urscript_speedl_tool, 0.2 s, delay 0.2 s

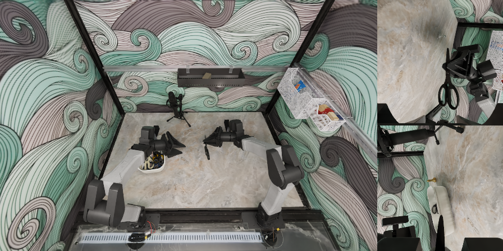R 94 733 496, -89 36 29, 32 93 -19, 12. L -36 684 414, 84 41 36, 35 -91 22, 48. Camera 878, 0 76 65, 100 0 0

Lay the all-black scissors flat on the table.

speedl(in_tool([0.081, 0.088, -0.011, -0.67, 0.03, -0.26]), a=5) # right
rq_move(255) # right
speedl(in_tool([0.020, -0.071, -0.045, 0.66, 0.16, 0.04]), a=5) # left
rq_move(90) # left
